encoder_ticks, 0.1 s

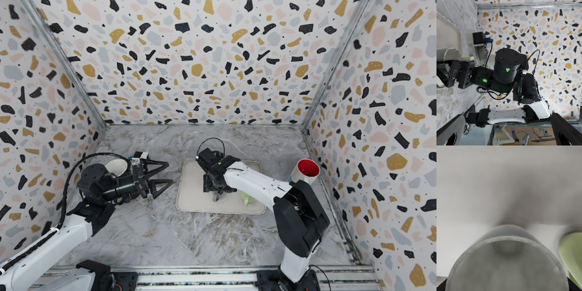R joints 40 104 78 -50 12 39, 318 -80 82, 31 -2 -95, 0 -100 2, 80. L joints -15 63 31 29 55 -89, 262 93 266, 35 -94 -2, 3 -1 100, 94. Camera -59 -55 792, 64 -2 -77, -1 -100 2
2508,3234,2931,1482,2185,2490,80,1879,2765,2404,2377,2674,1038,94

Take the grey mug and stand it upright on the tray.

2506,3235,2920,1511,2184,2490,39,1879,2765,2404,2377,2674,1038,94
